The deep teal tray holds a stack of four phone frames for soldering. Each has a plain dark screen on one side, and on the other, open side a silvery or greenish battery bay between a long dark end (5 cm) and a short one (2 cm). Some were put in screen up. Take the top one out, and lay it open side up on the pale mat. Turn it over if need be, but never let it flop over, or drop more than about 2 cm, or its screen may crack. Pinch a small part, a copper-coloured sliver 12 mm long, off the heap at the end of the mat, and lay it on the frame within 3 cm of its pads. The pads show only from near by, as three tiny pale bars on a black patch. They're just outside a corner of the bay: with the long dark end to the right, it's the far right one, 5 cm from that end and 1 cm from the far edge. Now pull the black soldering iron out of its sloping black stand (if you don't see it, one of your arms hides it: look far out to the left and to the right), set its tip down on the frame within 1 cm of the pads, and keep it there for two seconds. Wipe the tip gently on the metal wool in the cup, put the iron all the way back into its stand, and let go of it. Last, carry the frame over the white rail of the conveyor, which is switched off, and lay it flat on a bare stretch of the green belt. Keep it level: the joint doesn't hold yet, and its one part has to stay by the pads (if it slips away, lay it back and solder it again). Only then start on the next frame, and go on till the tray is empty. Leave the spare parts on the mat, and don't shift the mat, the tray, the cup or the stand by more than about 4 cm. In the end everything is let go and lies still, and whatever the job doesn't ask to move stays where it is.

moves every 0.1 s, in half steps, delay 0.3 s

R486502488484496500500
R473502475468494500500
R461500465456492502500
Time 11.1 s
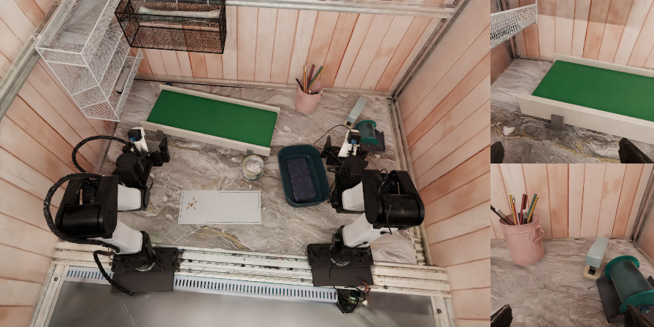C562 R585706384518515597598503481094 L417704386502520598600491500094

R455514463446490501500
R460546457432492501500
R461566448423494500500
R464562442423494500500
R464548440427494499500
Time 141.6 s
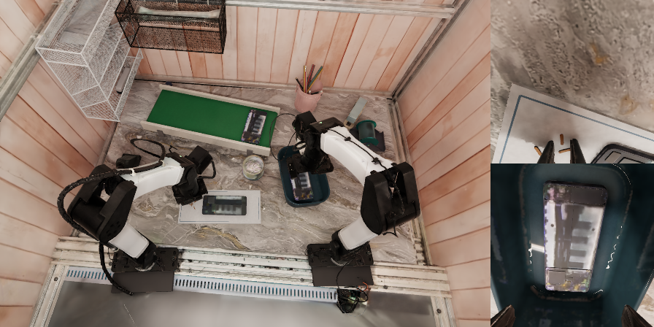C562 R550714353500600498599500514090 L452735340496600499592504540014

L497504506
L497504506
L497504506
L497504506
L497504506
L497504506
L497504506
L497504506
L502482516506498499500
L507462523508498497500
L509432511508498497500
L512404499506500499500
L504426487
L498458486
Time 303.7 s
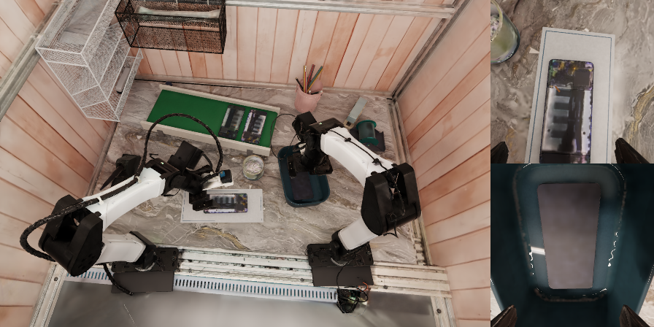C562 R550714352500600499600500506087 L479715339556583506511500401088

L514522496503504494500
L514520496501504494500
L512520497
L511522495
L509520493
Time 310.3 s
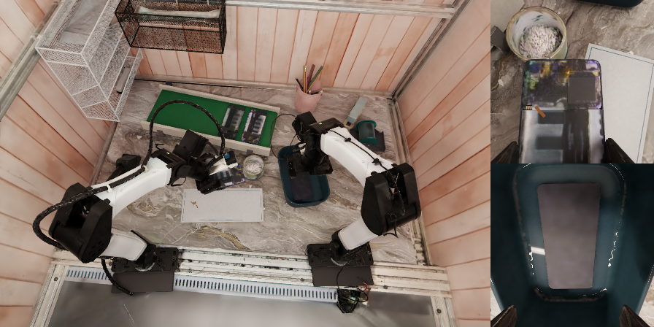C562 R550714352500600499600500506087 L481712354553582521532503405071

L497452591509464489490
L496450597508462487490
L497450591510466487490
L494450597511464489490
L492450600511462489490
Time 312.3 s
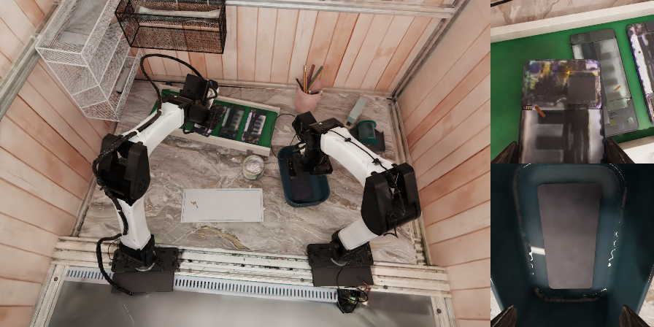C562 R550714352500600499600500506087 L467705411520584551592502461071

L491496541509482493490
L495488539511488493490
L499478536515490492490
L501468536517494492490
L503468536519494490490
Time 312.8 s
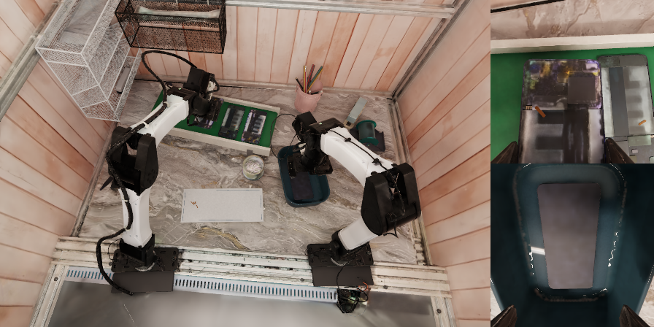C562 R550714352500600499600500506087 L465709419512585551596503473071

L502474532517496492490
L502482530515496492490
L499490526513496492490
L499490524513496492490
L499484524513496492490
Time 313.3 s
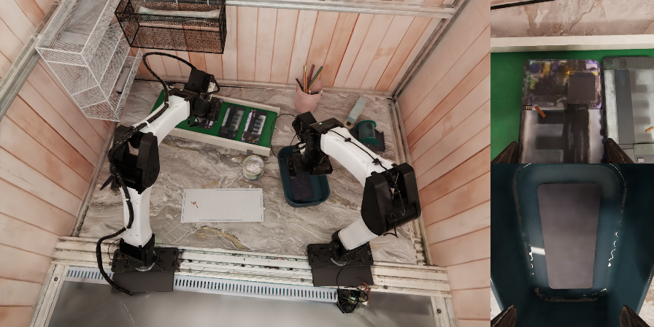C562 R550714352500600499600500506087 L464710420511585552597503475071

L499478526513496492490
L502472528515496492490
L502472528515496492490
L502472528515496492490
L501474524511496493490
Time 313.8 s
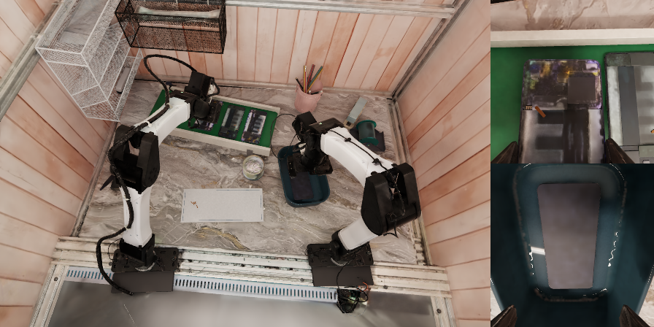C562 R550714352500600499600500506087 L464712420511585552597503475071

L500480516509498495490
L503484510506500497490
L505486505
L504490501
L504490500
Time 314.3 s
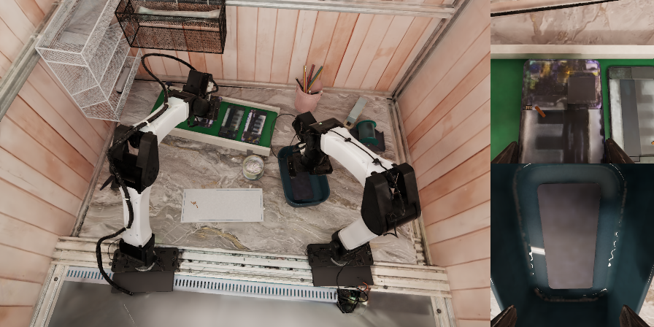C562 R550714352500600499600500506087 L464710423512582556597501477071

L504490500
L504490500
L504490500
L504490500
L504492500
L502492500
L502492502
L500492502
L502492500
L500494500
L500496498
L500496498
L500496498
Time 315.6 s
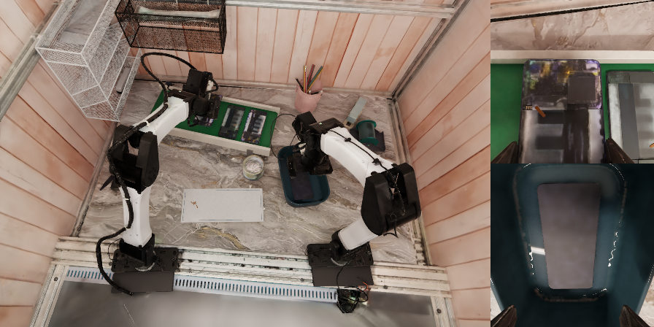C562 R550714352500600499600500506087 L464710423512581557597501477071

L500496498
hold
hold
L498496500
L500496500
L500496500
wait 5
L500512504502498500490
L501524506
L501536506
L500548504
L498554500
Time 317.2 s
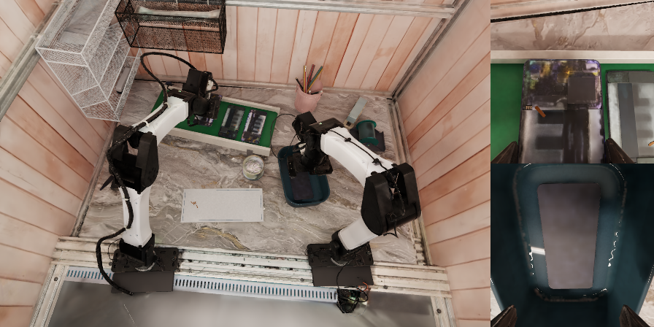C562 R550714352500600499600500506087 L464709423512581557597501477071

L498558498
L498556498
L498558498
L498558498
L498558496
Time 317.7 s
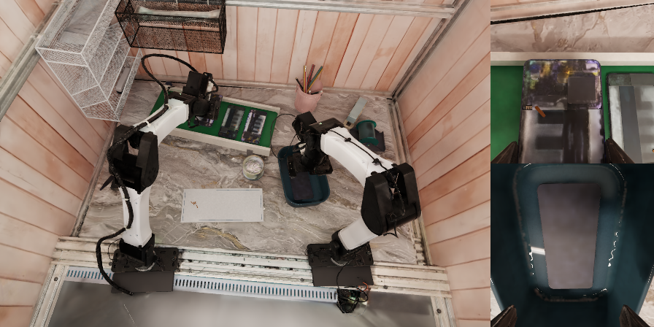C562 R550714352500600499600500506087 L464711424513580559597501477071

L498562496494498501490
L495568493492498501490
L495566493492498503490
L497562494492498503490
L497558494492498501490
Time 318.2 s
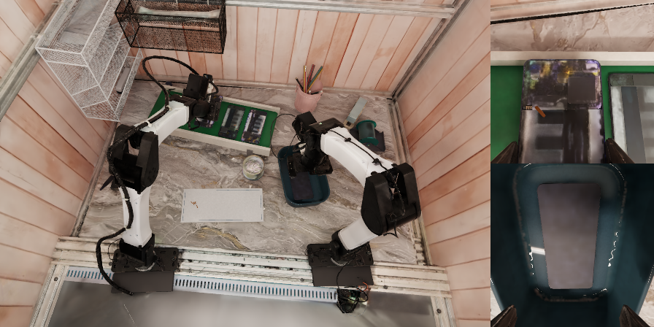C562 R550714352500600499600500506087 L464712424513579560597501477071

L497558494492498501490
L497558494492498503490
L497558492490498503490
L495556493490498503490
L495542495492498503490
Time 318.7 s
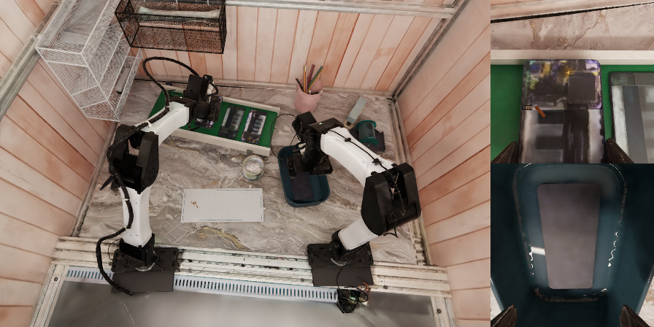C562 R550714352500600499600500506087 L464713424513579560597501477071

L498522496
hold
L499496504
L498496502
hold
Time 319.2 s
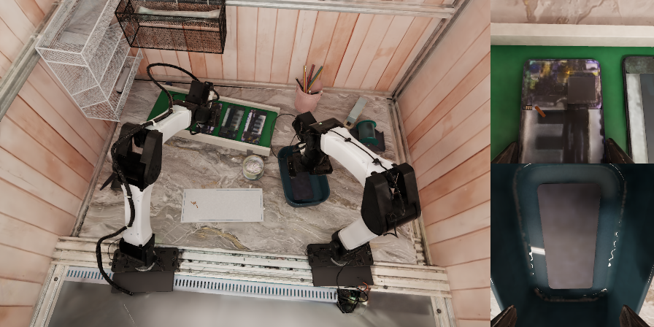C562 R550714352500600499600500506087 L464721423512581557597501478071

hold
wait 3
L500498500500500500518
L500498500500500500518
L500498500500500500513
L500502496
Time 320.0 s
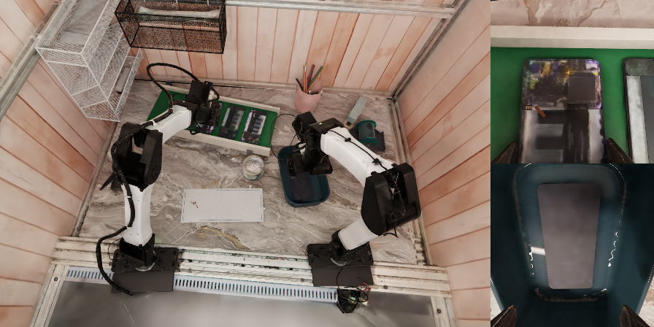C562 R550714352500600499600500506087 L463721423512581557598501478072

L499502494
L499502494
L502480502502500498500
L503458510508500497500
L503446510508500497500
L503440506506500497500
L508414497504498498500
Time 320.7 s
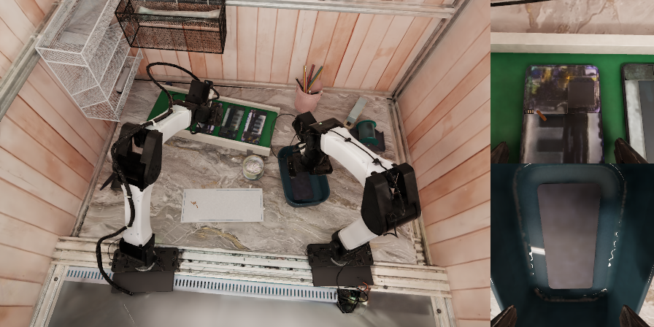C562 R550714352500600499600500506087 L464719424512580559598501478087

L515392490504496498500
L540410479
L564442466
L581480456494500501500
L583504453490500503500
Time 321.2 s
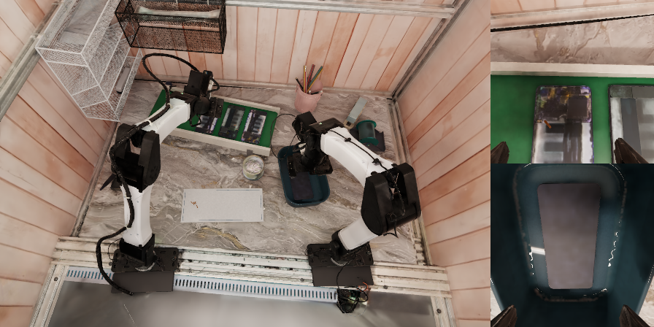C562 R550714352500600499600500506087 L465708427512577562598500480087

L578508462492498503500
L572518467492498503500
L574534466491496505500
L574542464489496505500
L576540466489496505500
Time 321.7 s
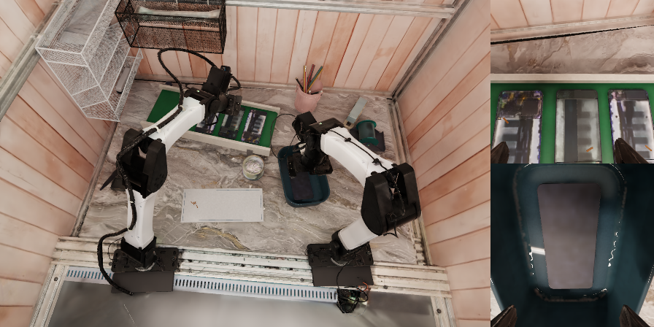C562 R550714352500600499600500506087 L483698421516575564597499477087

L573536469491498505500
L561536474493498505500
L548538478493496505500
L536540481493496505500
L521536487493496507500
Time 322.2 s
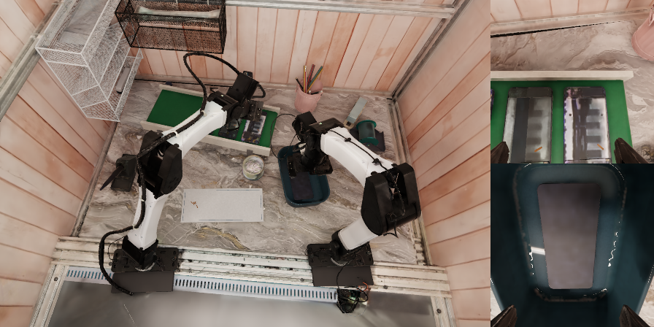C562 R550714352500600499600500506087 L500700416517576563597498476087

L509542489493496507500
L501548490493498507500
L497552490493498507500
L497558490493500507500
L499562490493500507500
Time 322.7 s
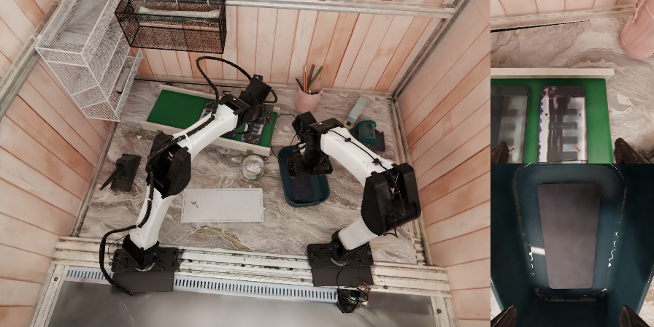C562 R550714352500600499600500506087 L507702414517576563597498477087

L501560490495500507500
L503558492495500507500
L503554492495500507500
L503548494495500507500
L499544492495500507500
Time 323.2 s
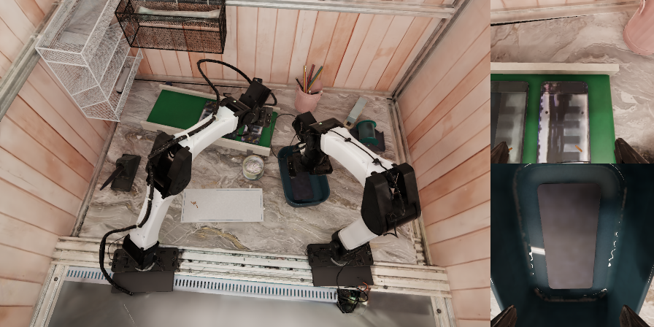C562 R550714352500600499600500506087 L507705413516577562597498477087

L499542492495500507500
L499542492495500507500
L499542492495500507500
L497538492495500505500
L497526494
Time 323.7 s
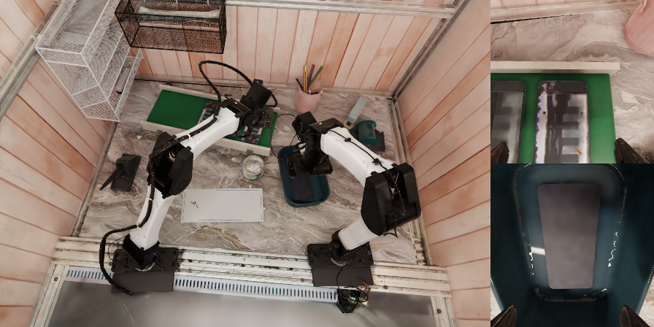C562 R550714352500600499600500506087 L507706413516577562597499477087

L500508498
L502496502
L502494502
L500494502
L500496500
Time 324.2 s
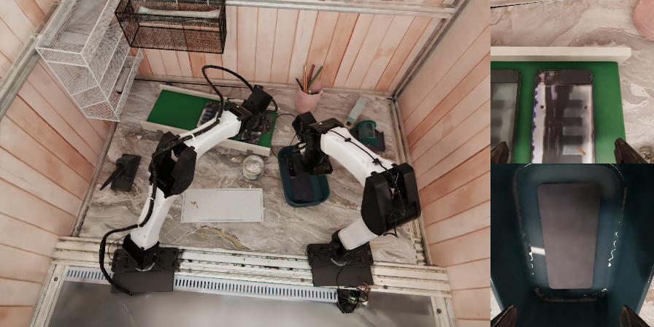C562 R550714352500600499600500506087 L507712412513579560597501477087

L500496500
L500496500
L500496500
L500496500
L500496500
hold
L502510502502500500493
L502524504502500498493
L502524504
L500530502
L502528502
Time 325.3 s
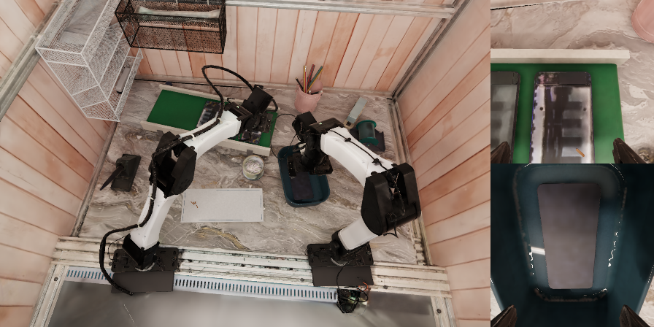C562 R550714352500600499600500506087 L507712412514578560597500477082

L500534500
L500530500
L500528500
L500530500
L498534496496500502500
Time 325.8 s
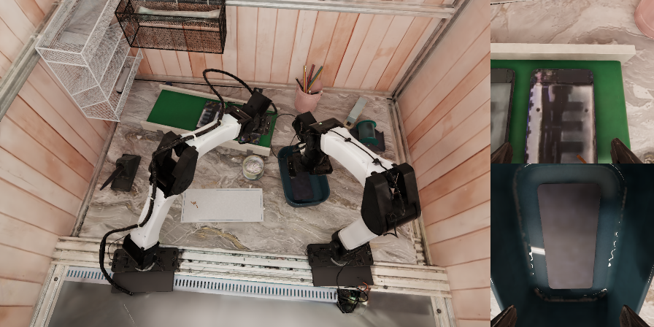C562 R550714352500600499600500506087 L507716412514578561597500477081

L498536496
L498534496
L498528496
L498524498
L500520498
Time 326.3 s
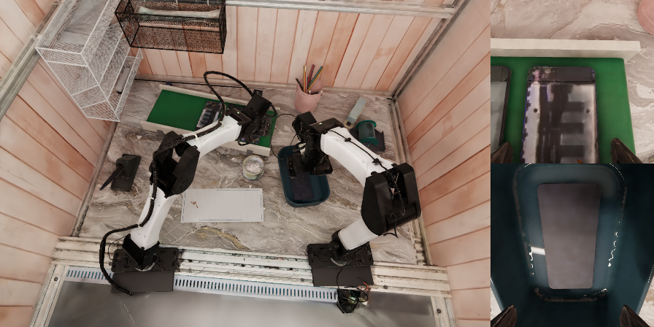C562 R550714352500600499600500506087 L507718412515578561597499477081

L498520498
L498520498
L498518496
L498512498
L500504498
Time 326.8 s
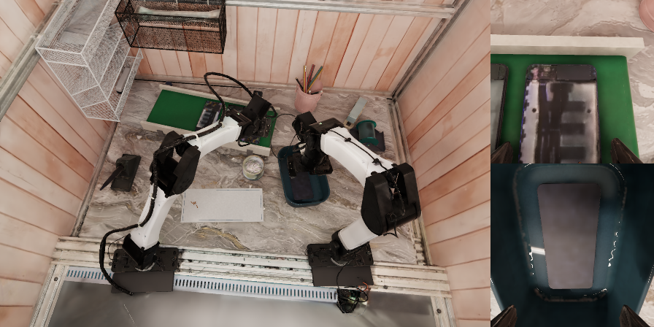C562 R550714352500600499600500506087 L507719412514578561597500477081

hold
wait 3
L500502498498500502478
L500502498498500502478
L500502498498500500488
L500502498498500500489
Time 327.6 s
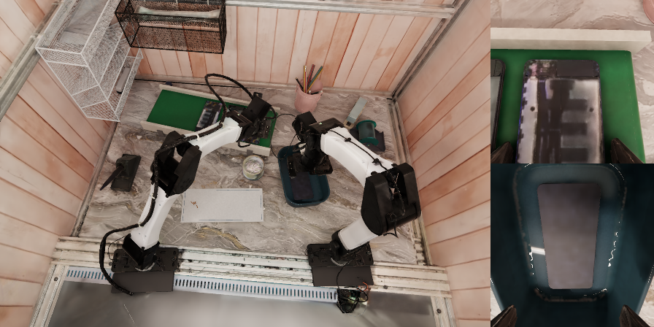C562 R550714352500600499600500506087 L507721412514578561597500478076

L500502498498500500489
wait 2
L502482500500500500490
L502462502502500498490
L504428501502504498490
L508392501504506498490
L514356498511516493490
L518330500519524488490
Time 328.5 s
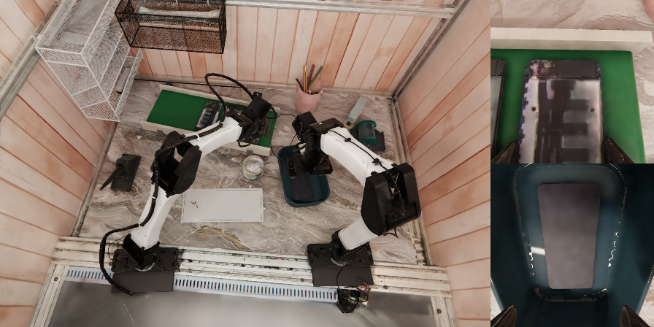C562 R550714352500600499600500506087 L507721412513579560598501478071

L514356498519522488490
L501364476521528487490
L491370457523534487490
L483382446523536487490
L487388445524540485490
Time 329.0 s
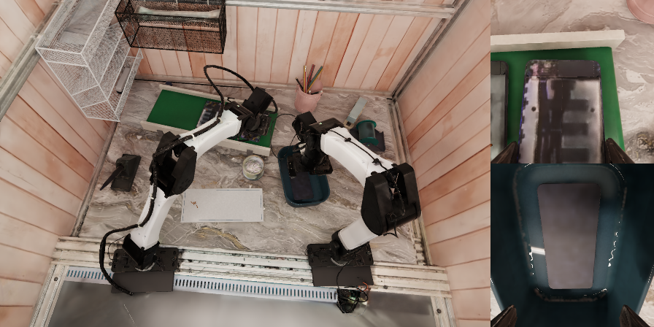C562 R550714352500600499600500506087 L508713409516583554595501470071

L494396450526542483490
L494406450524540483490
L493408446524542483490
L495410444524544481490
L495410446524542481490
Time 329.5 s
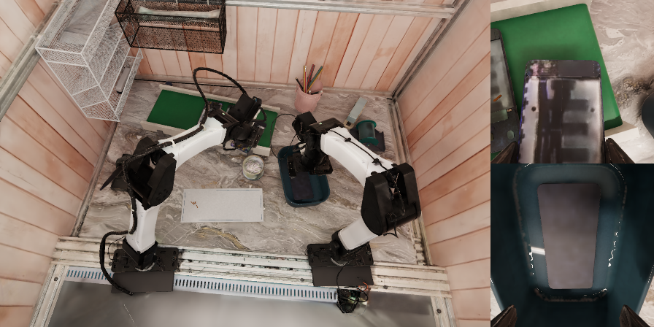C562 R550714352500600499600500506087 L502709393525585547588500452071

L495412444524544481490
L495418442524544481490
L493424442524542481490
L491426441524544481490
L490428439524546481490
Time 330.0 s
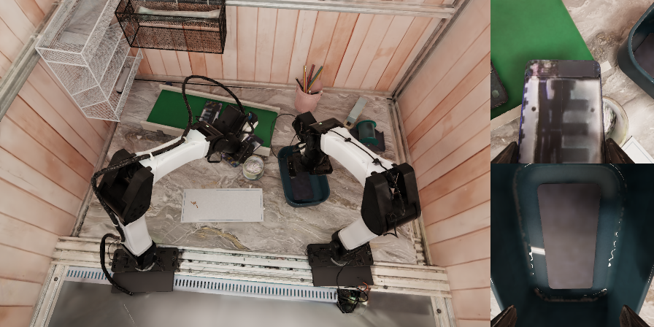C562 R550714352500600499600500506087 L497707378536585538575498433071

L493430444522544481490
L491436441522546481490
L488446433520548481490
L487454441518542484490
L488466439518546484490
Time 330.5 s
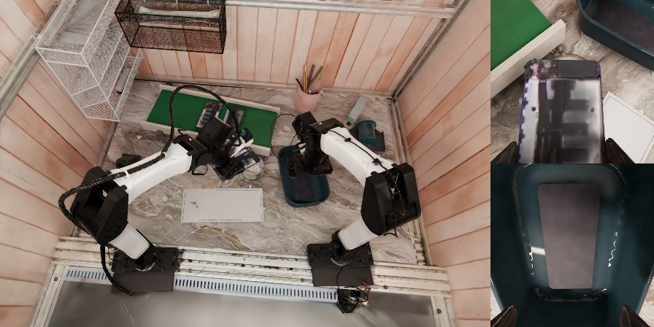C562 R550714352500600499600500506087 L493705363546584529557497418071

L488478439518550482490
L493478457518540482490
L497492462518540482490
L502502469518540482490
L503504473518538482490
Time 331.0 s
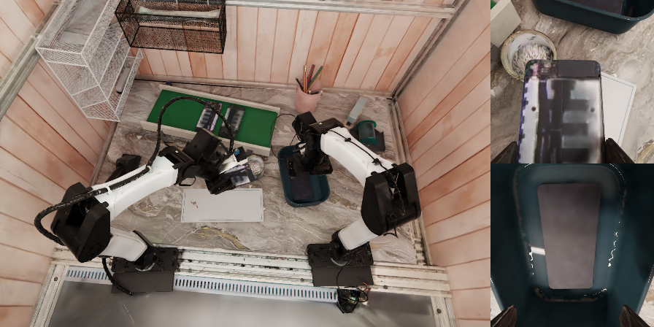C562 R550714352500600499600500506087 L488707348553583517536497407071

L505512479518536480490
L510518487519536477490
L513520492517532478490
L516526498516526480490
L521520505516520480490
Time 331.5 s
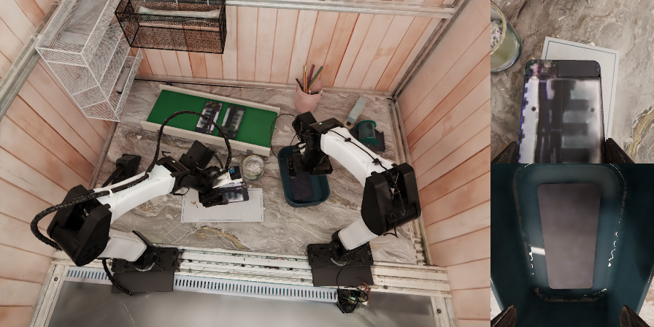C562 R550714352500600499600500506087 L485716340555584506518495402071

L521512509515516478490
L522496513515512478490
L522490515515510478490
L522488513514510480490
L520492512512508482490
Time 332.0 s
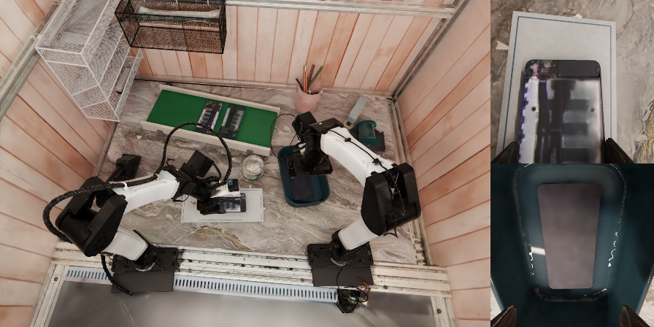C562 R550714352500600499600500506087 L483728336555583500508495400071

L517492508510508483490
L517490508510506483490
L517490508510506483490
L513496506508506485490
L511496505506506487490
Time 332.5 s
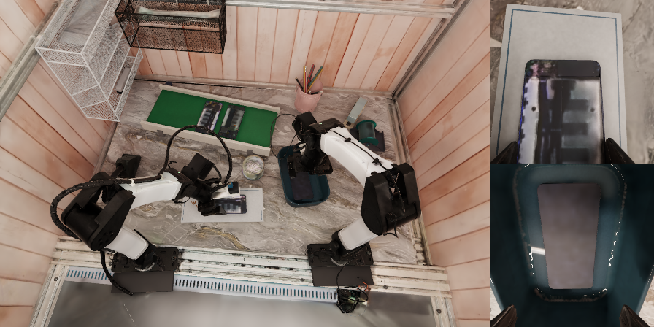C562 R550714352500600499600500506087 L484731336556583500506496400071

L506494503507504489490
L504492501505504491490
L502490500505504493490
L500490500503504494490
L500490500503504494490
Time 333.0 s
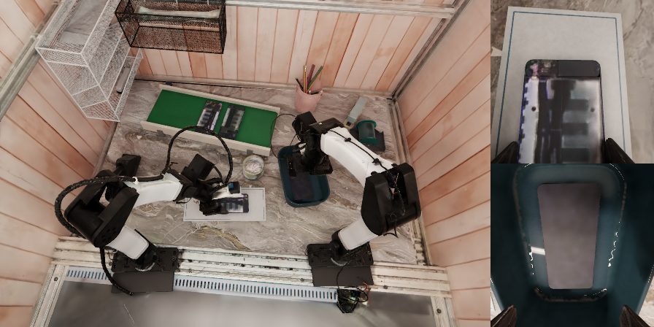C562 R550714352500600499600500506087 L486732337560580501505498400071

L502490500503504494490
L502490500503502496490
L504490500
L504490500
L504490501
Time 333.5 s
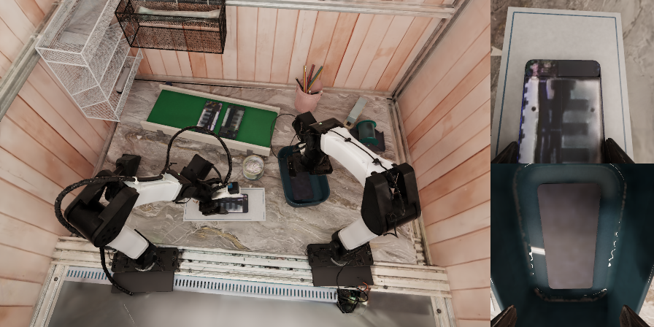C562 R550714352500600499600500506087 L485732337560580501504498400071

L504490501
L506490503
L504492503
L504496501
L504496501
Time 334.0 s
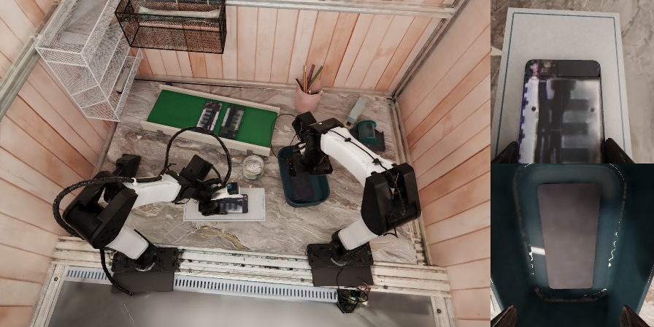C562 R550714352500600499600500506087 L485731337561579501504499400071

L504496501
L504496501
L504496501
L502496502
L502498504
L502498504
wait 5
L502506502
L502512502
L502512504
L500514502
L498514498498500500517
L498512496498500500517
L495514495498500502512
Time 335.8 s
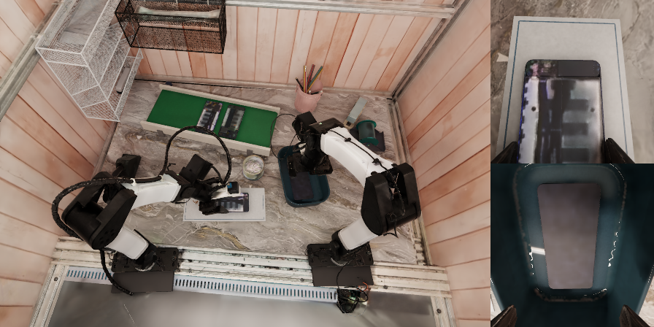C562 R550714352500600499600500506087 L486731338562578502503500400071

L491518493497500504500
L489520491495498507500
L489518491495498507500
L496494502499498504500
L506468515504498500500
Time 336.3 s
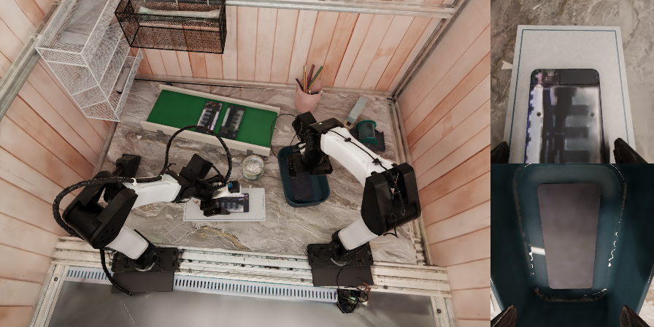C562 R550714352500600499600500506087 L487730338564577503503501400086

L488440516502490502500
L469412514502484502500
L439420512499474506500
L415448511493464511500
L416482505488466514500
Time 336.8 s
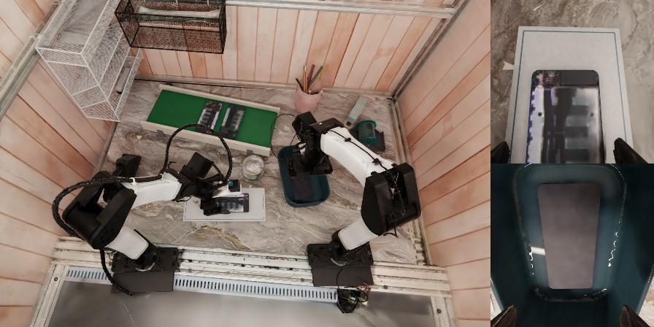C562 R550714352500600499600500506087 L487727339564577503503501400086

L409494501484464516500
L405496498484462516500
L413496497486466514500
L413494495488464514462
L409494495486464514462
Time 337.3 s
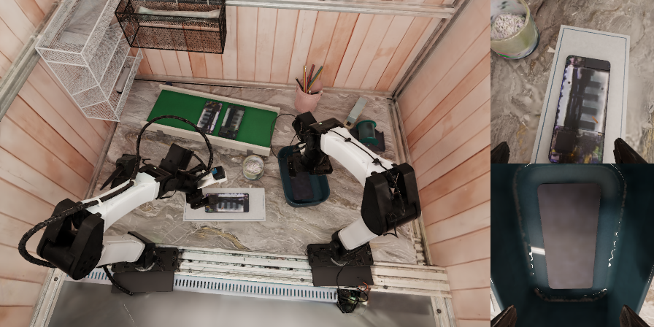C562 R550714352500600499600500506087 L474716343562577515522501402086

L417494496486466514480
L413492497488466514500
L413486499488466514500
L420480504491468511500
L418474508493468511500
